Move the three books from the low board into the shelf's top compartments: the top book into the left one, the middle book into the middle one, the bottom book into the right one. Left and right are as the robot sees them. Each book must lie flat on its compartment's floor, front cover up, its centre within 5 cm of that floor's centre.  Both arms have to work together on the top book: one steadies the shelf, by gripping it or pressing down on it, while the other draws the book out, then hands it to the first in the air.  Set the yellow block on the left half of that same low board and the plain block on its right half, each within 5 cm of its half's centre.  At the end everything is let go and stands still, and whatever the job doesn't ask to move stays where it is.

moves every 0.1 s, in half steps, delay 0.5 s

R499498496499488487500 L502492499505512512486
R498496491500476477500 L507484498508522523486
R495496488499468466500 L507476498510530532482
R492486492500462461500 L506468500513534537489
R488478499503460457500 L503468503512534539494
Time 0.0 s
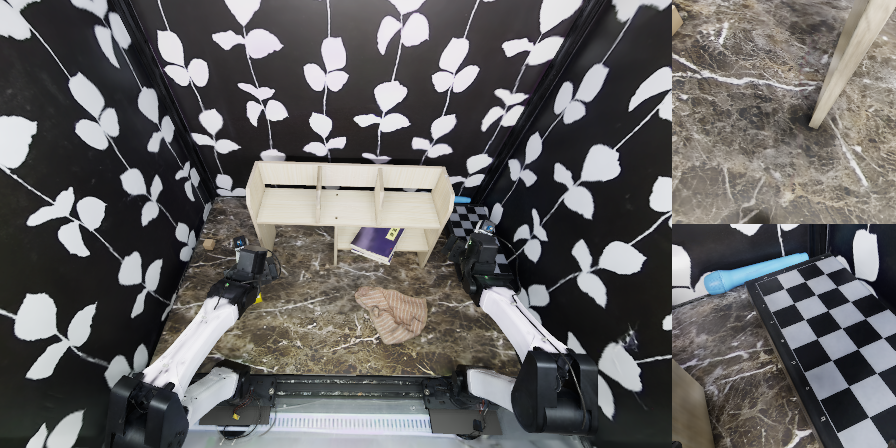C551 R607675372532547582590511459094 L440685354479570568595497532093

R488478499504458455500 L504470501512534541500
R487480496505458454500 L504470501511534542500
R485480496505458454500 L506470502513534543500
R479480494506458454500 L505470504513532543500
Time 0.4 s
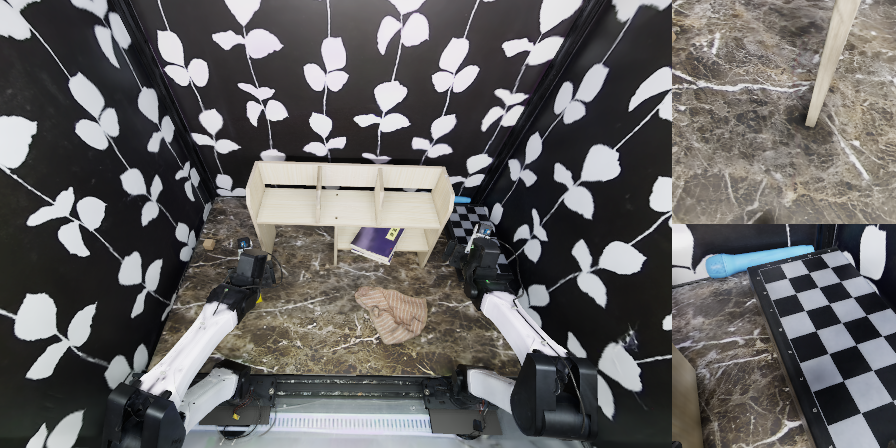C551 R606678370527547584595500469094 L441683353481566573598505521070

R475482491506458454500 L505470504512532545500
R466486487507456452500 L507468504513534543500
R457486484509456453500 L509468505515534544500
R448488479511456453500 L511470505517534544500
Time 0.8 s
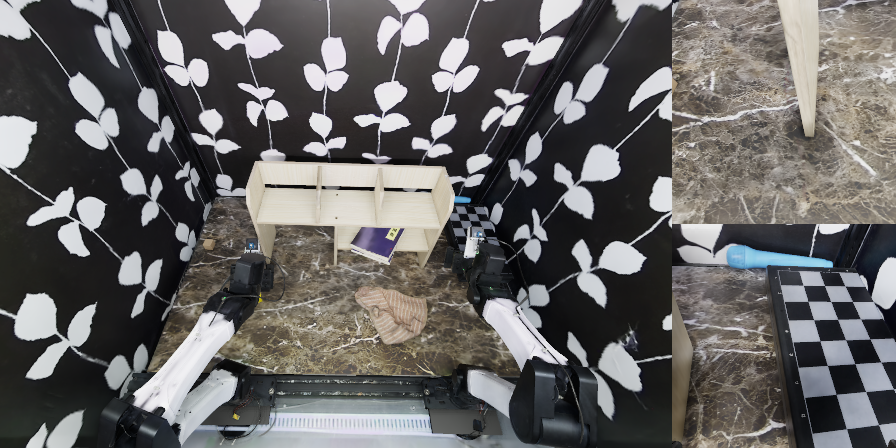C551 R606678368520545587597481487094 L442680353484559579598521504070

R440490475511456453500 L513472506517534544500
R437492472513458454500 L513470506517532544500
R436492470513460454500 L510466507519530545500
R440494469515462454500 L509464507519530543500
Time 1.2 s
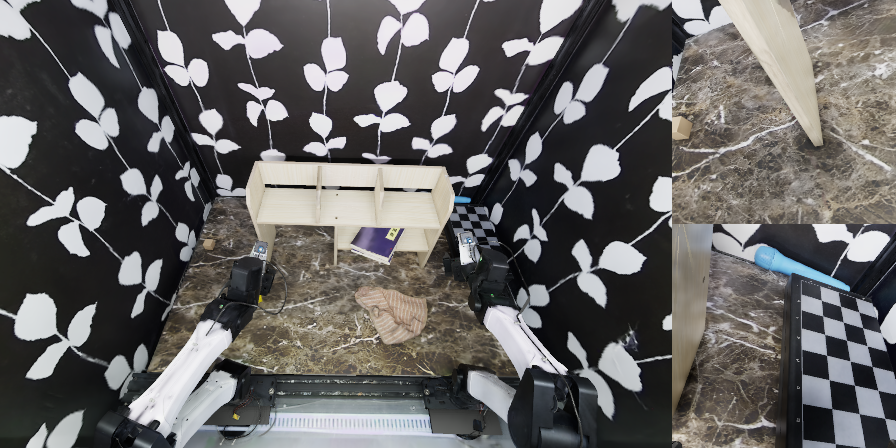C551 R602679366511542590592462506094 L443678353486552584591540490070

R442496469515462454500 L507466506519528543500
R448496471515464452500 L507466506521528545500
R451496474515464452500 L506466508521526545500
R456496478517464453500 L509464507523526546500
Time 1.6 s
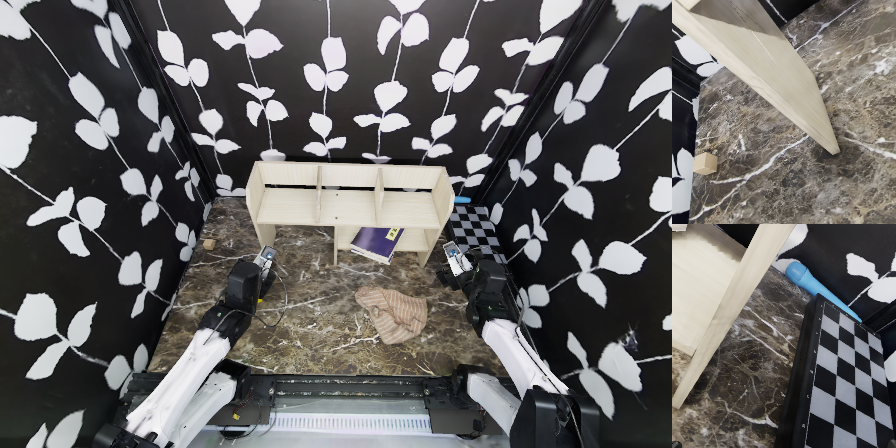C551 R594680361501538592580444522094 L444675353489545589579558480070

R460496479519464455500 L512460508523526544500
R466496482519466455500 L513460506525526544500
R471492486521466456500 L513458506525524544500
R472488490523464454500 L513458506526524547500
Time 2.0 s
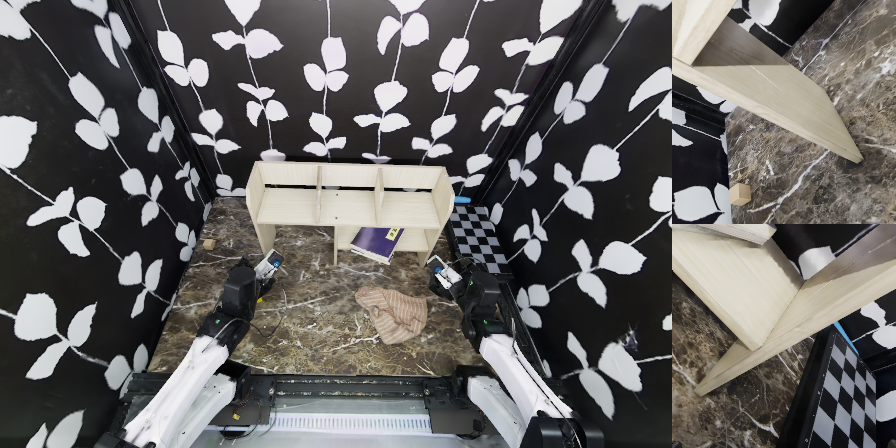C551 R586682356492535593561427532094 L445673353493537593562575475070

R474490491523464454500 L515456506527522545500
R472490490524464457500 L513458506528520543500
R474488491523466461500 L513460506524518540500
R475486493522472467500 L509462505522516533500
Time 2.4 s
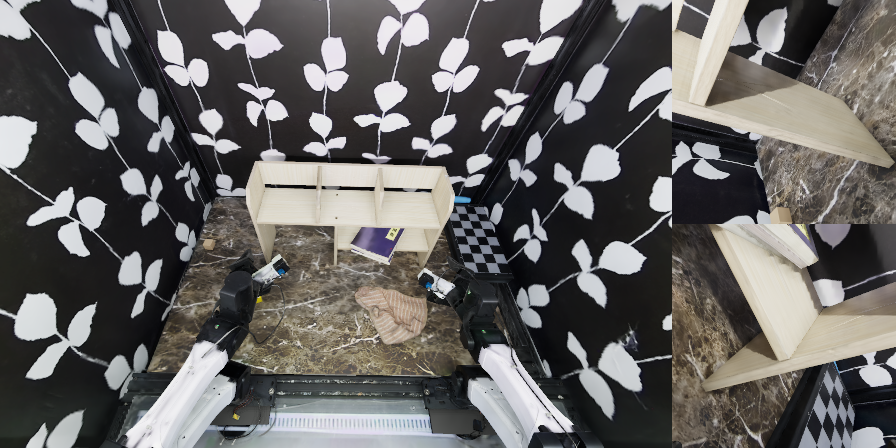C551 R582683352485533593539415536094 L446670353498528596542587475070

R477486494521474470500 L510464503523514531500
R477488492520474472500 L510468503521514529500
R475492491520474472500 L510470501521514529500
R481492493517480478500 L508470500519510522500
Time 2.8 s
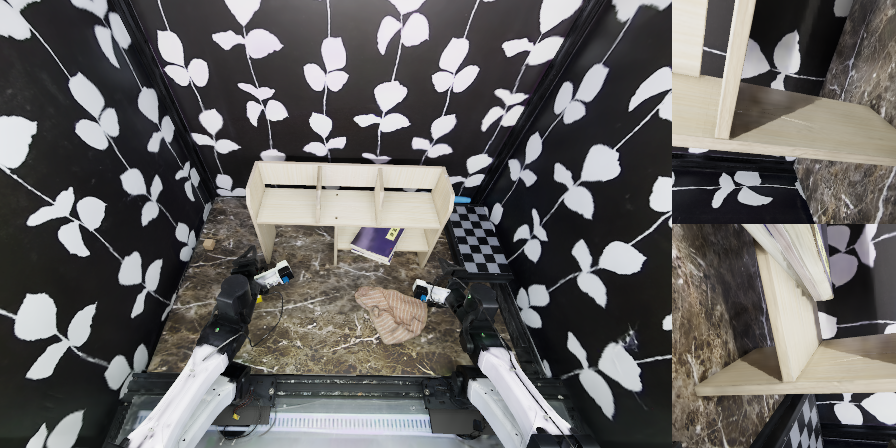C551 R578684351475530592516407534094 L448667354503520598520596480070

R487492494513486485500 L506474500515508514500
R492492498508492492500 L504478499510504507500
R494492498507494496500 L502482499510504503500
R496492499505496497500 L500484500508502502500
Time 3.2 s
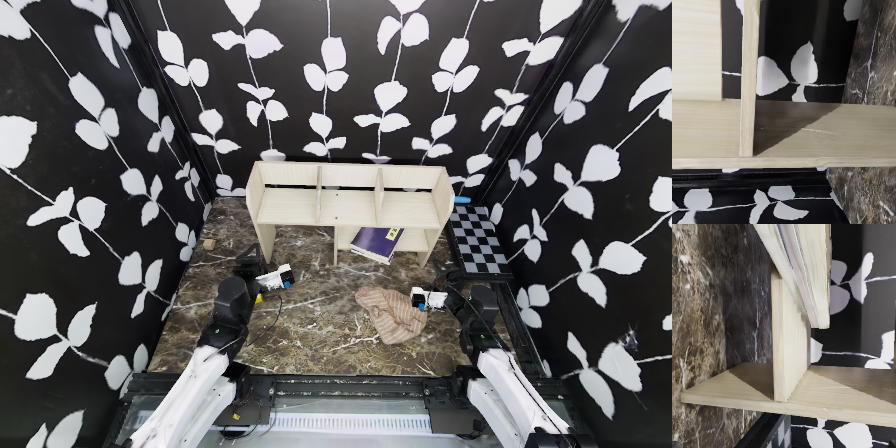C551 R575684350468527591500404529094 L449664354508513599505599486070

R496494499505496497500 L500484500508502500500
R498494499505496497500 L500486500506502500500
R498494499 L500488500
R498494499 L500488500
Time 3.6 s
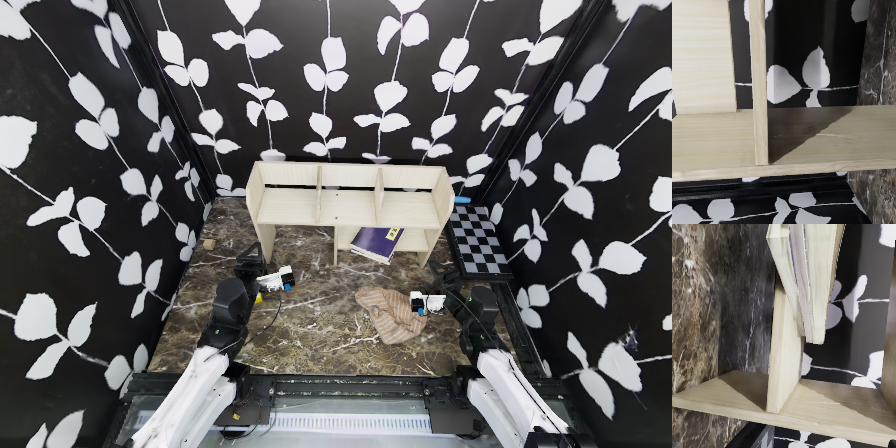C551 R574683350465526590493403525094 L450663355509511599499599489070

R498494499 L498488499
R498494499 L498488499
R498494499 L498488499
R499494498 L500488500
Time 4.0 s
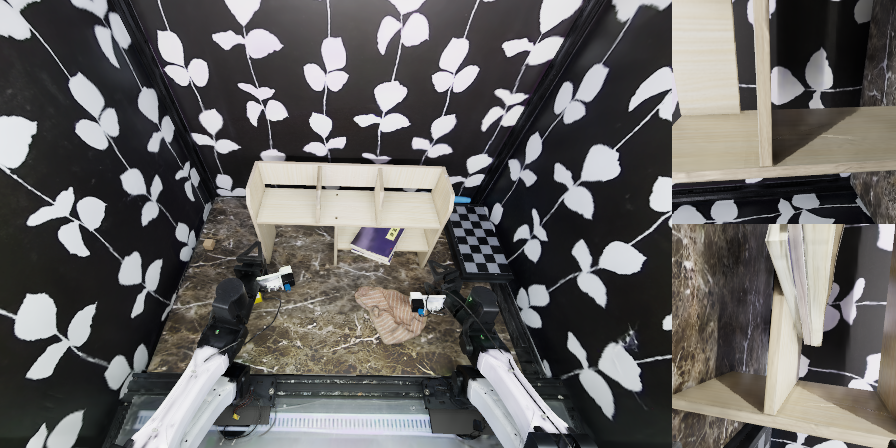C551 R574683350465526590492403525094 L450663355510510599499600490070

R499494498 L500488500
R498496499 L500488500
L500488500
L500488500
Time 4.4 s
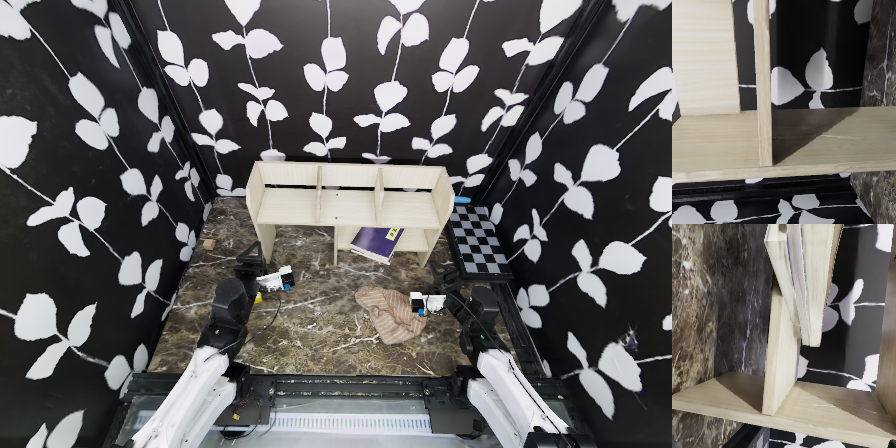C551 R574683350464525590492403524094 L450663355510510599499600490070

R499494498 L500488500
R499494498 L498488499
L501486498
L500490500
L500492500
L500492500
L501492498
L501492498
L500494500
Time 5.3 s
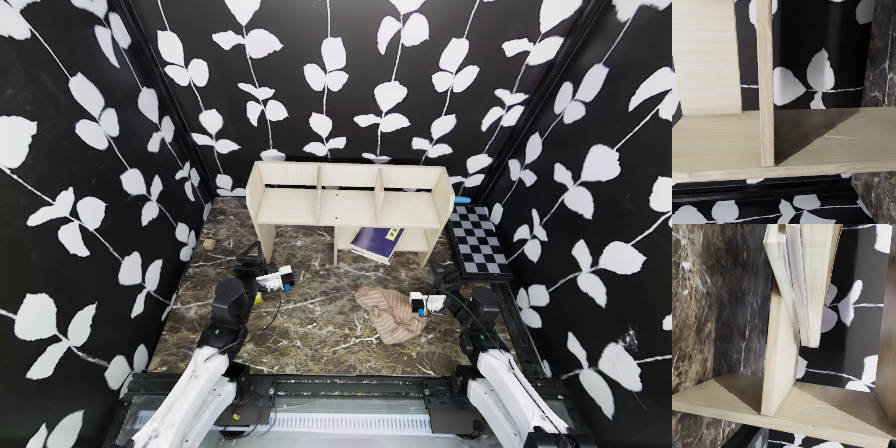C551 R574683350464525590492403524094 L450662355510509599499600491070

L500496500
L500496500
L500496500
L500496500
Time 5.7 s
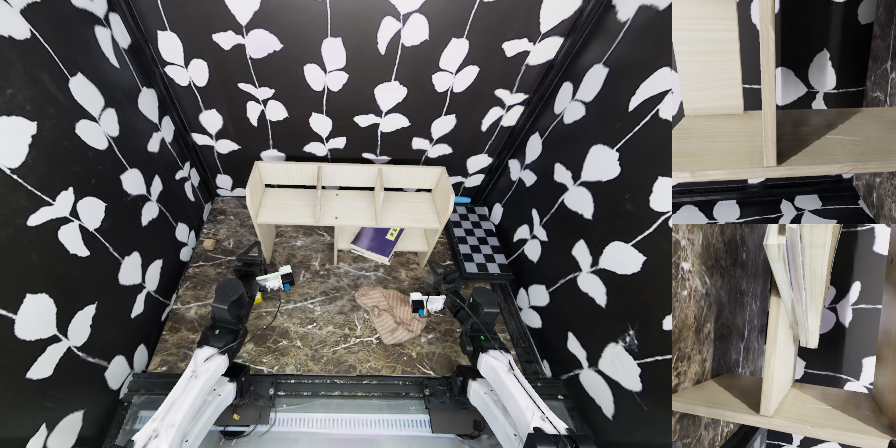C551 R574683349464524590491403523094 L450662355510509599499600491070

R487502515499512502491 L511492526504508501500
R471504529499522502491 L525488553506518500500
R462504541501532504494 L537480577509526498500
R482504541501536504500 L536468566511526497500
R492484550509548507500 L543442564522530496495
R483466555517552507500 L546430565526532495495
R469456558521550508500 L545442571524530496500
R462456554524554511500 L544456566518528497500
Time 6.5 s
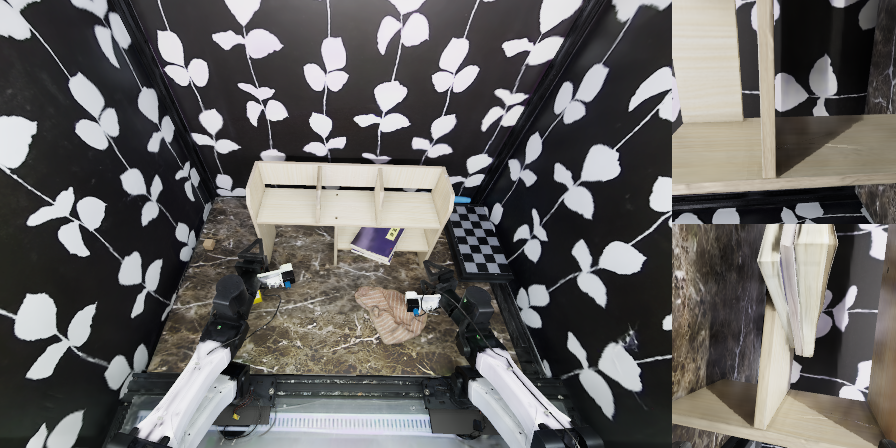C551 R567685351464526590490403524085 L452666361515512598498599488070

R462458548526560511500 L540458559518524497500
R465460538526554511500 L533458546516520496500
R462464531526554511500 L525464536513514497488
R461468522528554512500 L519472528511510499488
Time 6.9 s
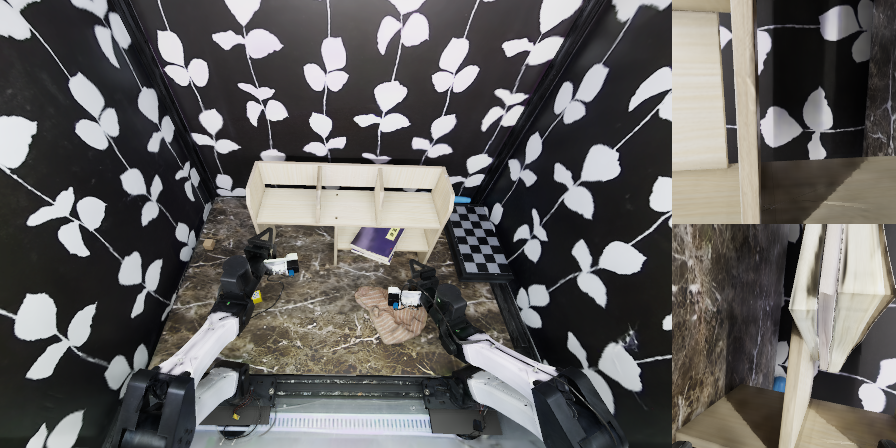C551 R559690356478530593490405528085 L457665372528510596499599490066

R448474517526550511500 L516476525509508498493
R443480511525548509500 L511480520506506500478
R443480509525548507500 L508482510506504500478
R451484505524544504500 L505482505504504499488
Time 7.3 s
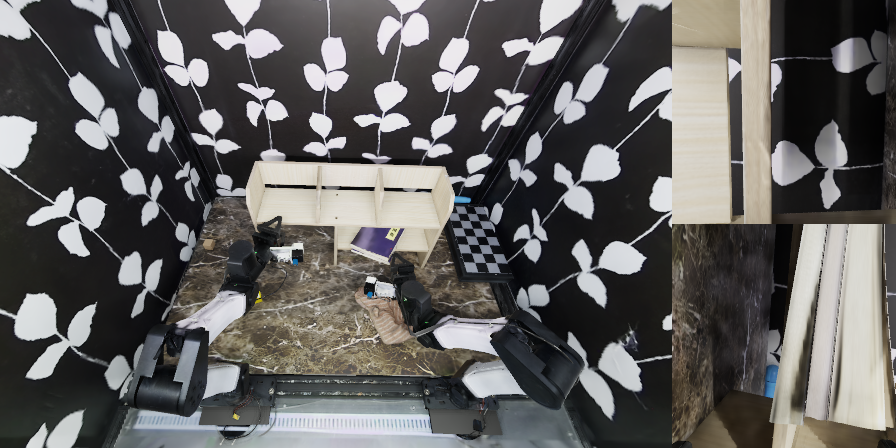C551 R550689362497522597493403522085 L462663380537506593499600494061

R454490508520542501500 L503484505504502499478
R459492514518540501500 L503486505504502499478
R482492536514532502489 L501486504504500499476
R506494554510522501489 L501496504500500500487
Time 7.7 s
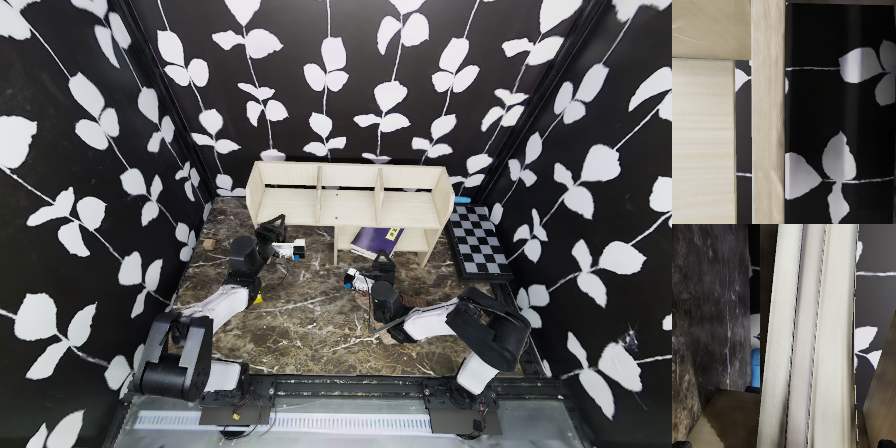C551 R537688365514512598497401513085 L464662382540504592499600495034

R525498553502514499490 L501496504500500500489
R526502549499510496495 L501496504500500500489
R509506527499504498476 L499496504498500499489
R493510510497500497478 L501496504
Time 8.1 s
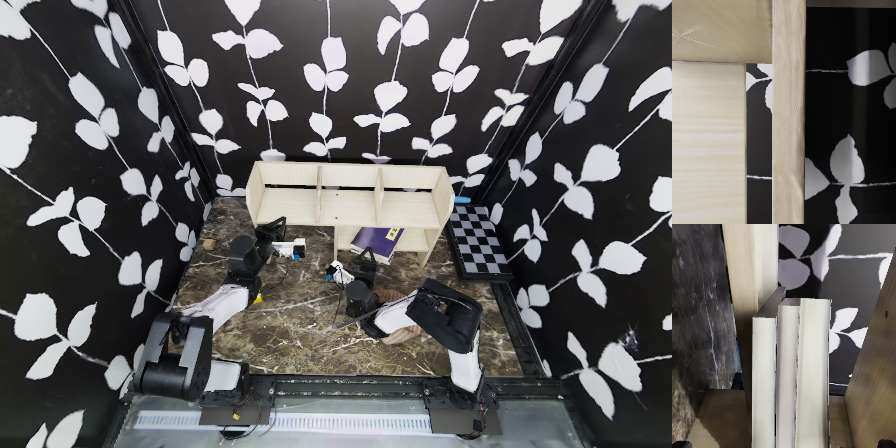C551 R528688369529503596498400503080 L464661382540502592500600498012

R487512503497498497465 L501496504
R487512501497498497476 L499496504
R490510499499498498468 L499496504
R490506497500498500472 L499496504
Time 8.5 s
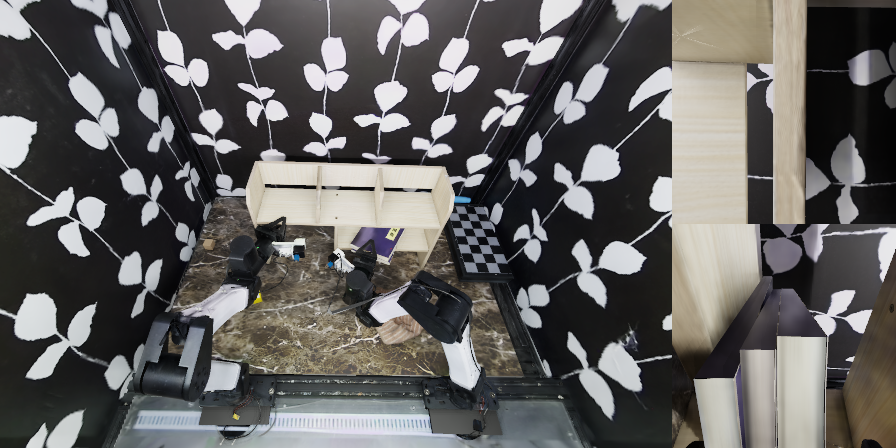C551 R534686376536501593499400501061 L464661382540502592500600498012

R498500493502484501466 L499496504
R503494490503470503466 L499496504
R504494493502456501466 L501496504
R499494496500448500490 L501496504
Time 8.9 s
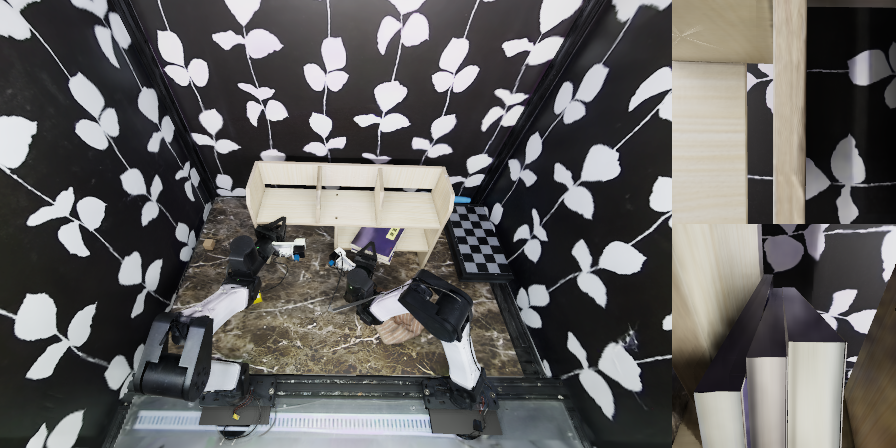C551 R534686376536501593498400502035 L464661382540502592500600498012

R499496502500446500490 L501496502
R498498501500444500490 L501496502
R494498498500440500490 L499496502
R493500496501438498490 L499496502
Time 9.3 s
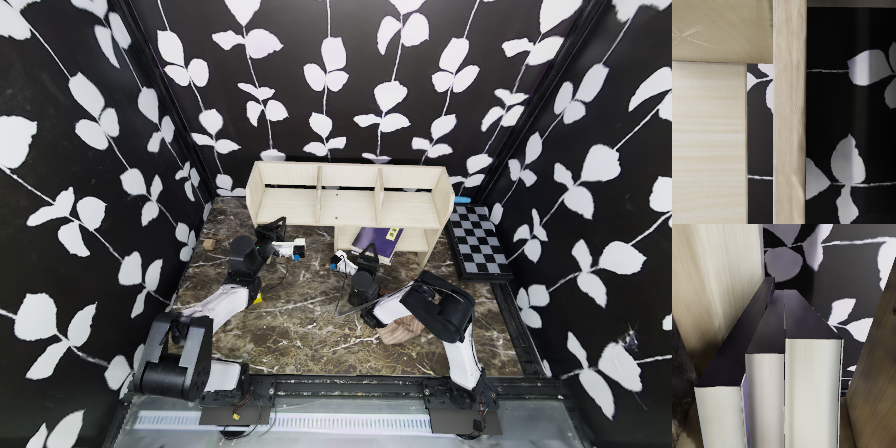C551 R534687374524501597499400501035 L464661382540502592500600498012

R490500491501436498490 L501496502
R483500487501432498490 L501496502
R480502482501430498490 L499496502
R481502480499430498490 L499496504
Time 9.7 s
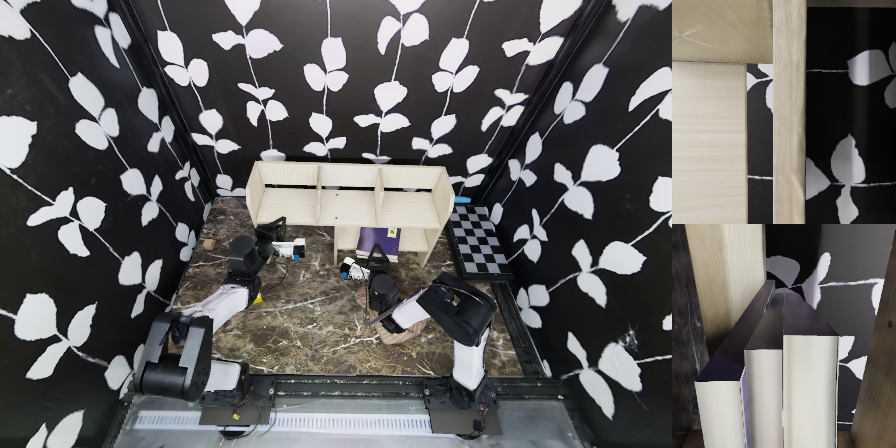C551 R538687375501501600500400501035 L464661382540502592499600498012

R480502476499428498490 L501496502
R479502471499428498490 L501496502
R474504474499428498490 L499496502
R469504477498430499490 L499496502
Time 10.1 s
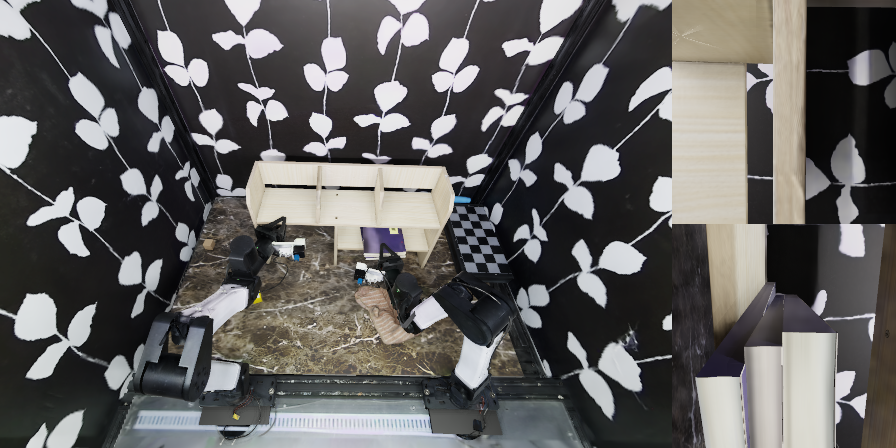C551 R543687375476501597500400501035 L464661382540502592499600498012

R463508475496440499490 L499496502
R461512475496452499490 L501496502
R465510478496466499490 L499496502
R469510483496478499490 L499496502
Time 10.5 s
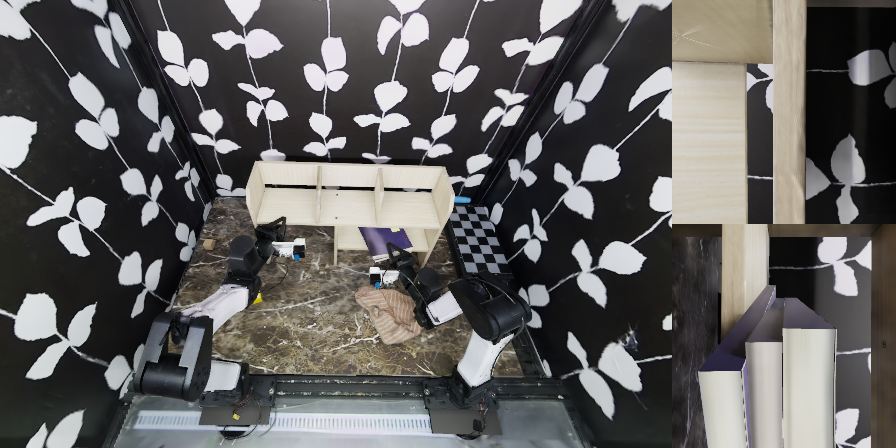C551 R548687376453501588500400502035 L464661382540502592499600498012

R476508489496486499490 L501496502
R479506492498490499490 L501496502
R486502492498492499490 L499496502
R486502492498492499490 L499496502
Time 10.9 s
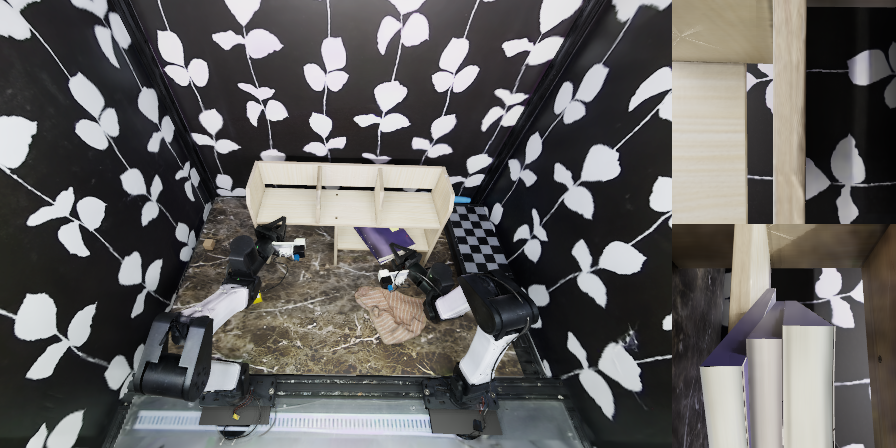C551 R549687375440502580500400502035 L464661382540502592499600498012

R486502492498492499490 L501498502
R486502492498492499490 L499496502
R486502492498492499490 L499496502
R486502492498492499490 L501496502
R486502492498492499490 L501496502
R485502494498494499490 L499496502
R485502494500494500490 L499496502
R487504494500494500490 L499496502
R487504494500494500490
R487502494500494500490
R487504494500494500490
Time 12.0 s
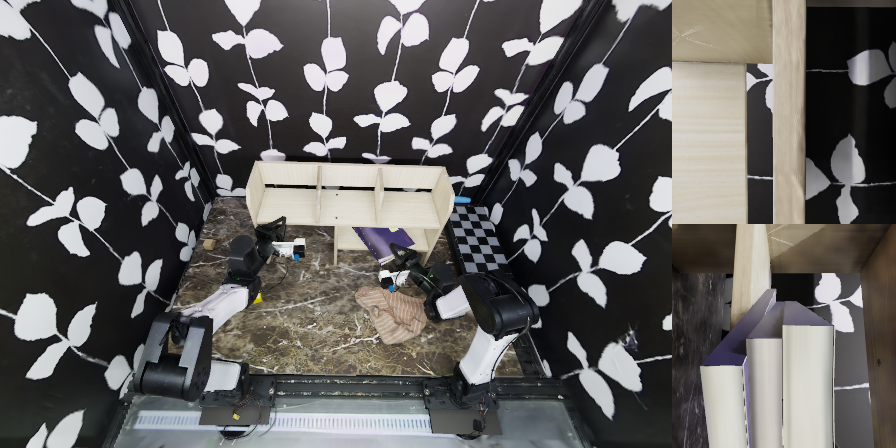C551 R549687375440502580500400502035 L464661382540502591499600498012

R487504494500494500490
R487502494500494500490
R487504494498494499490
R487504494498494499490
R487504494498494499490
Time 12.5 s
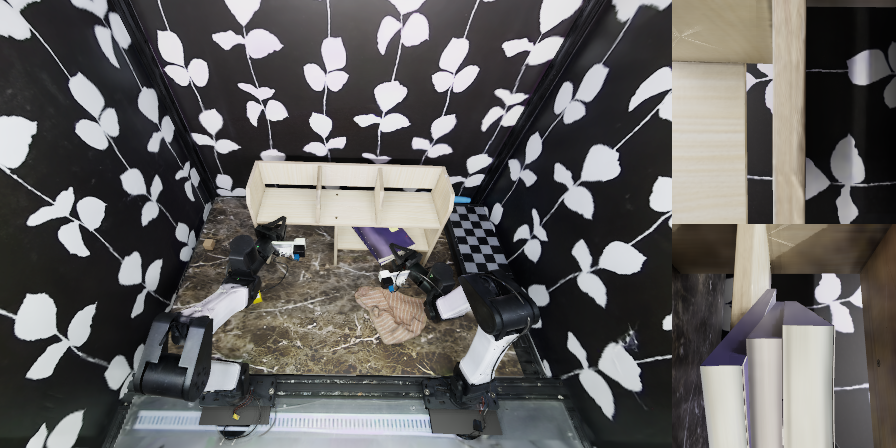C551 R549687375440502580499400502035 L464661383540503591499600497012

R487504494498494499490
R487504494498494499490
R487504494498494499490
R489504495
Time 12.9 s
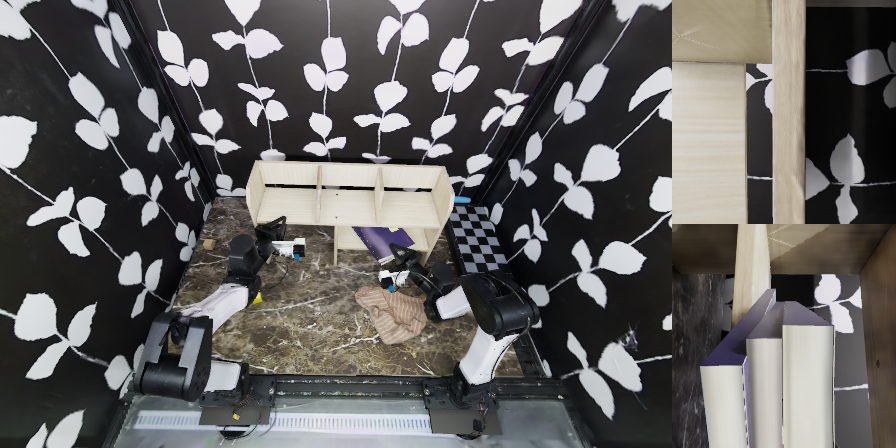C551 R548687375439502580499400502035 L464661383540503591499600497012

R489504495
R493504496
R494504498
R496504499
R496504499
R496502499498498499514 L500518500494500500490
R498502499 L499536498487500503490
R498498499500500500540 L499536498485500502490
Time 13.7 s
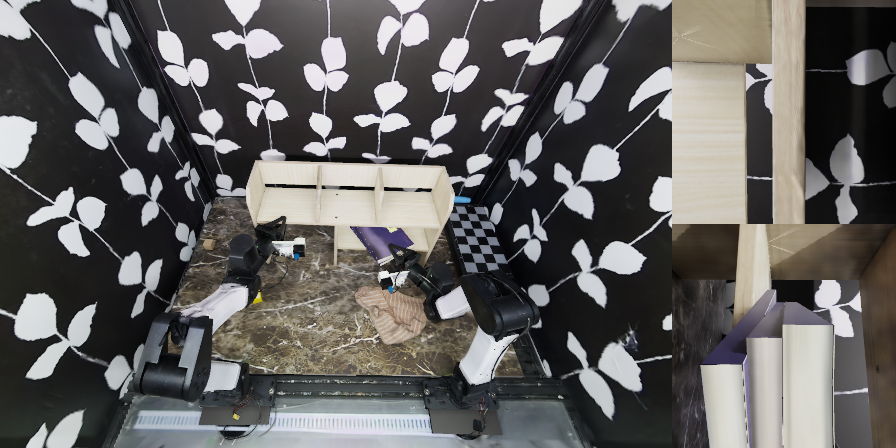C551 R548687374439502579499400502035 L464661383540503591499600497012

R519488514504510501528 L499538498485500502490
R544492514496526505533 L500538500487500503490
R559500506487534509519 L500536500487500501490
R580504503477546514511 L500536500487498501490
R596506506470556519500 L500534500489498501490
R606506513467564520500 L500532500489500501490
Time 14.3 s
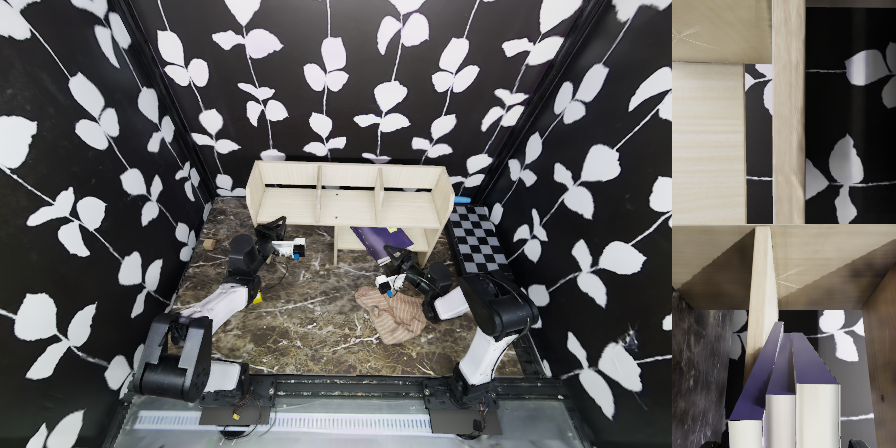C551 R543688371431504572499400504074 L464661383541504591499600496012

R612508514465568521500 L499532502489500501490
R616516516463570521500 L499530502489500501490
R620522517459572520500 L499530502489500501490
R606516529466566520500 L499530502489500501490
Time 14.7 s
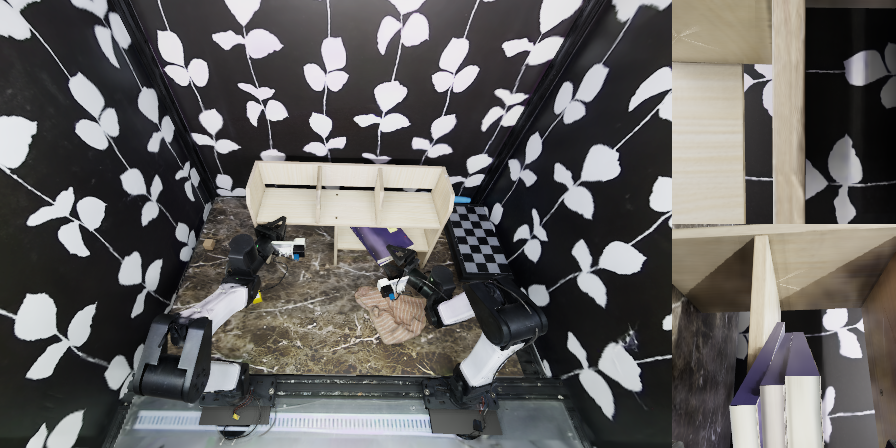C551 R546687367434507575502401511092 L464661383541504591499600496012

R592510542470560517500 L499528502489500501490
R562518561480548511500 L499528502491500502490
R539516575490540508500 L499528502491500502490
R537522562495534505500 L499526502491498502490
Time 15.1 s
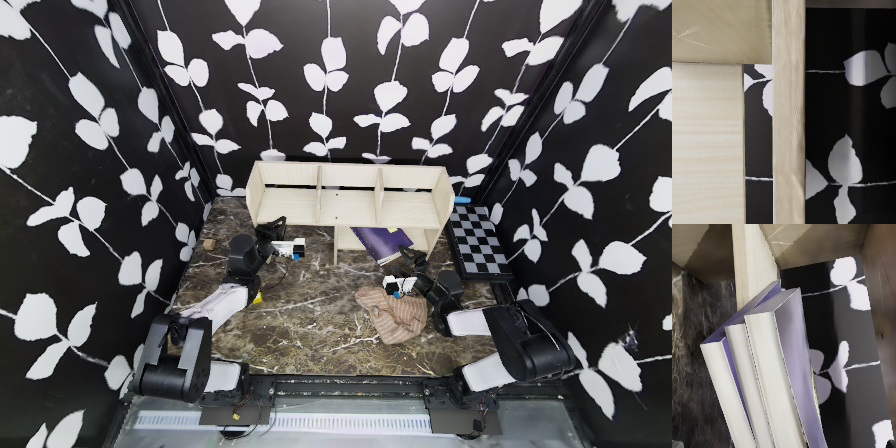C551 R554685365448513585514404523092 L464661382541504591499600496012

R543524541497532503500 L499526502491500502490
R553526519498530501500 L499526502491500502490
R556536509496530499500 L499526502491498502490
R555556503490528497500 L499526502491500502490
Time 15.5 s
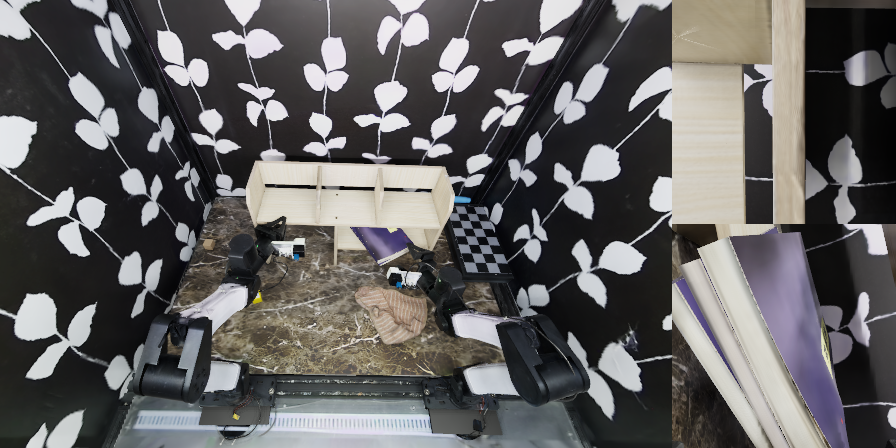C551 R558687369459521589522408532092 L464661383541504591499600496012

R555568503485528496500 L499526502491498502490
R547578496479528494500 L499526502492498500490
R538586490475526493500 L499526502491500502490
R523580484475526491500 L499526502491500502490
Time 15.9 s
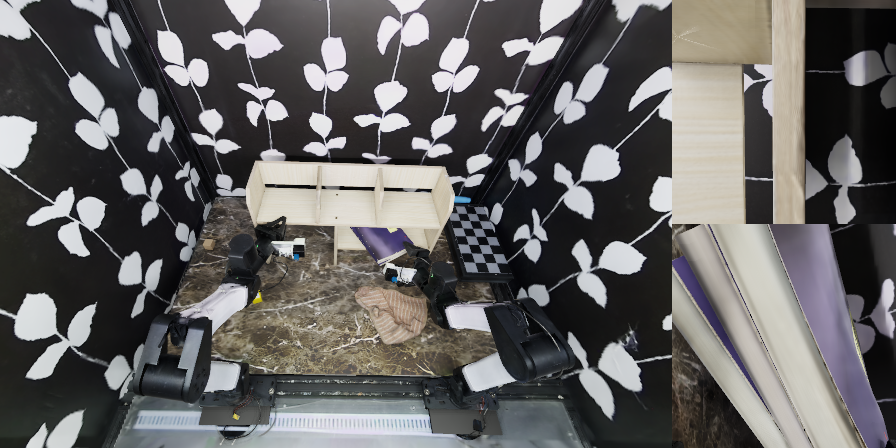C551 R557692371460526588522410536093 L464661383541504591499600496012

R511574476475522493500 L499526502491498502490
R496568470475516493500 L500526500492500500490
R490566468475514491500 L499526502492498500490
R488566468475514491500 L499526502492498500490
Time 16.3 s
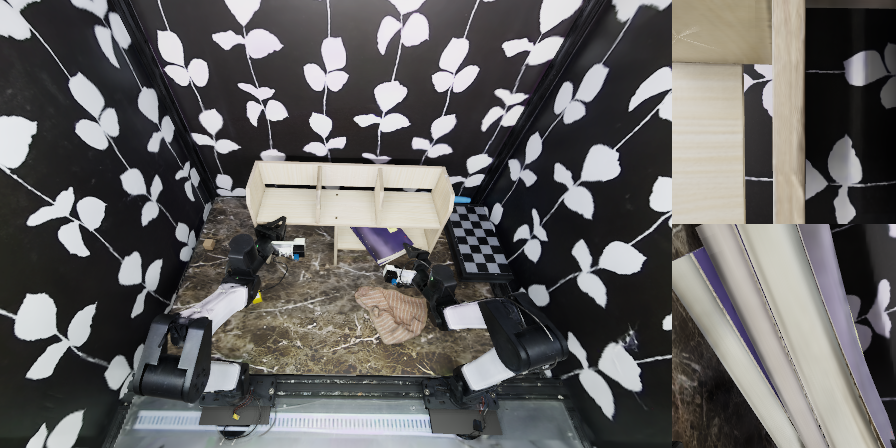C551 R557692371461522589523408533093 L464661383541504591499600496012

R492566469476514489500 L499526502491498502490
R504564476478516490500 L499526502491498502490
R515560483478518490500 L499526502492498500490
R527550493480522490500 L499526502492498500490
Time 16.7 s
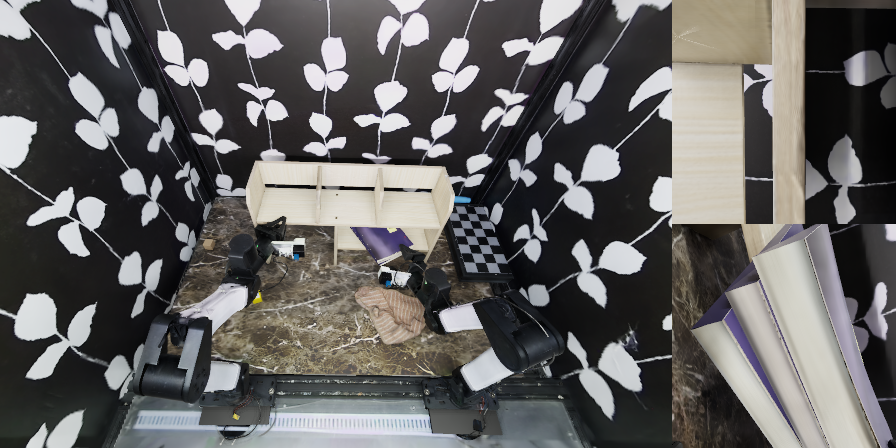C551 R552693369461522590523408532094 L464661383541504591499600496012

R535542499482524491500 L499526502492498500490
R543510510489526495500 L499526502491498502490
R547480519496530499500 L499526502491498502490
R547472524500530500500 L499526502492498500490
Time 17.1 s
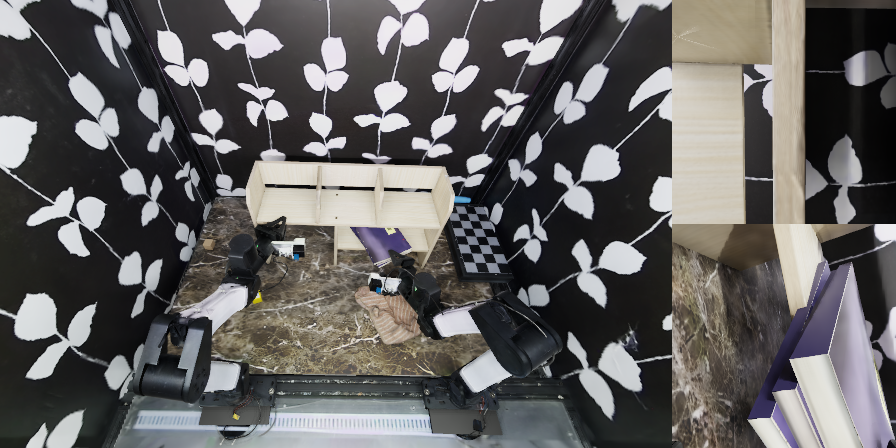C551 R544695365458525588520409535094 L464661383541504591499600496012

R540456528509534498500 L499526502492498500490
R532444534518536495500 L499526502492500500490
R504448538528538489491 L499526502492500500490
R486458544534540480491 L499526502492498500490
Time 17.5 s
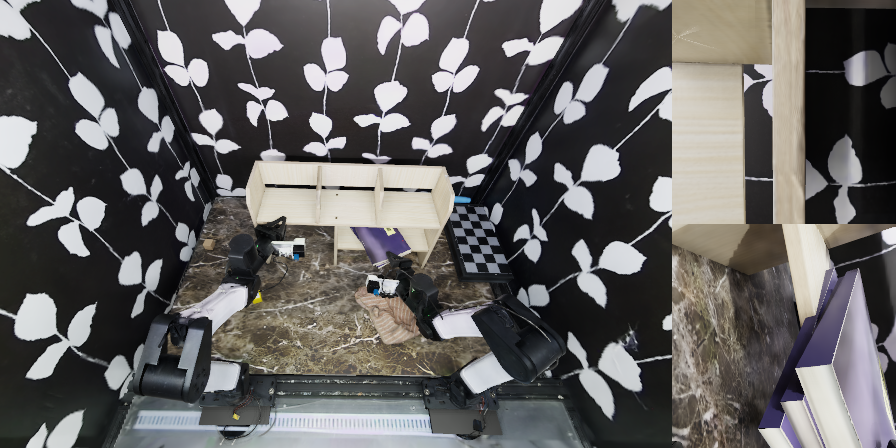C551 R544694363459528587519409538094 L464661383541504591499600496012

R498472543529540485494 L499526502492498500490
R507474543530542483492 L499526502492500500490
R515462542533544486492 L499526502492500500490
R505460541535542487500 L499526502492498500490
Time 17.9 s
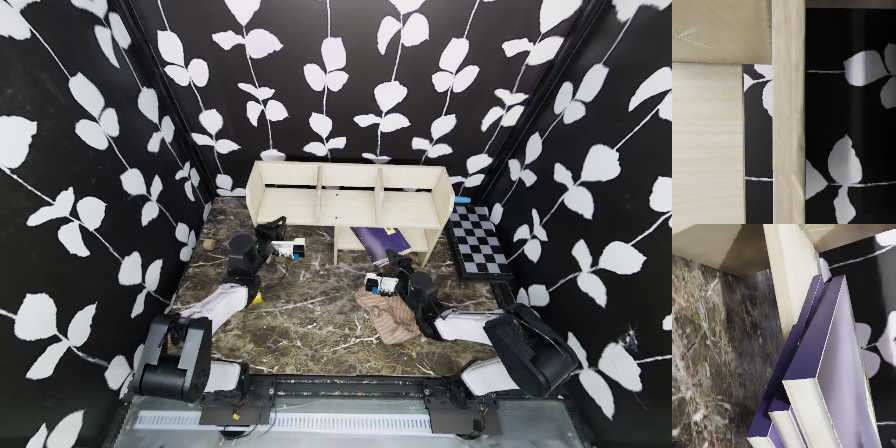C551 R541689363461525589518408534090 L464661383541504591499600496012

R515466535527538491500 L499526502492498500490
R528468535524538494492 L499526502491498502490
R532468536524538496492 L499526502491498502490
R524472532522536496500 L499526502492498500490
